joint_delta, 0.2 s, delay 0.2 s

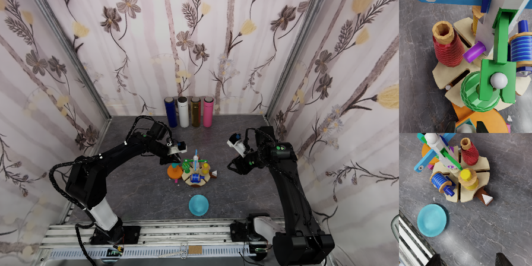R joints 1 64 72 -78 -31 -31, 210 -210 248, 28 53 -80, 65 -72 -24, 46. L joints -27 100 76 -43 35 53, 307 39 131, 2 -64 -77, -100 -2 0, 18. Camera -141 -59 877, 64 -1 -77, -2 -100 0

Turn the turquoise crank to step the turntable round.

R500500500500500500501 L551508507458524569482
